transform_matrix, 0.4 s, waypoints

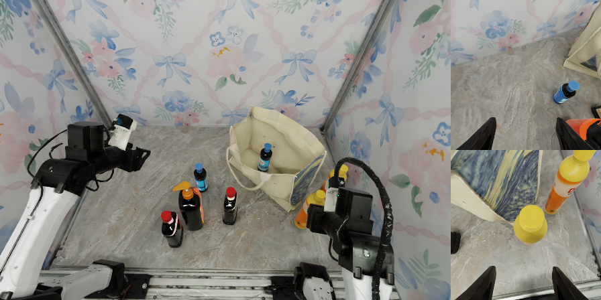R 159 -329 245, 64 -10 -76, -16 -99 -1, 58. L 323 226 326, 75 -29 -59, -37 -93 -2, 65. Camera -112 -52 856, 64 1 -77, 1 -100 0
right matrix: 0.752 -0.160 0.640 0.159 -0.129 -0.987 -0.096 -0.329 0.647 -0.010 -0.762 0.245; gripper: 0.058
left matrix: 0.544 -0.367 0.754 0.323 -0.229 -0.930 -0.287 0.226 0.807 -0.016 -0.590 0.326; gripper: 0.065

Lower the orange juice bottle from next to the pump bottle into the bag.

right matrix: 0.629 -0.187 0.755 0.189 -0.125 -0.982 -0.139 -0.340 0.767 -0.007 -0.641 0.260; gripper: 0.059
left matrix: 0.545 -0.367 0.754 0.323 -0.228 -0.930 -0.288 0.226 0.807 -0.015 -0.590 0.326
